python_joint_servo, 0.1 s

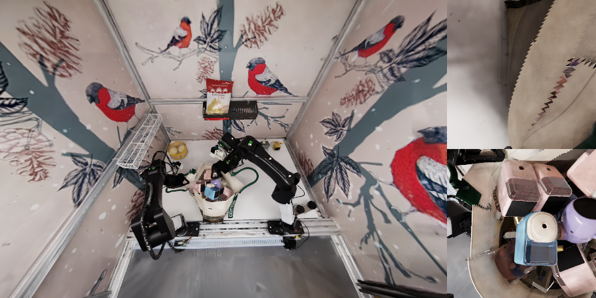R joints 54 117 141 -90 -24 17, 202 81 310, -11 54 -83, 64 -60 -48, 90. L joints 21 70 58 -73 37 18, 220 280 174, 25 -53 -81, -5 -84 54, 10. Camera -120 59 884, 65 -1 -76, -2 -100 0
right.servo_j([0.950, 2.038, 2.460, -1.569, -0.412, 0.289])
right.gripper.move(0.090)
left.servo_j([0.359, 1.227, 1.010, -1.278, 0.640, 0.315])
left.gripper.move(0.010)

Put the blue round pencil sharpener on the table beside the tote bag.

right.servo_j([0.950, 2.046, 2.459, -1.567, -0.411, 0.292])
right.gripper.move(0.092)
left.gripper.move(0.005)
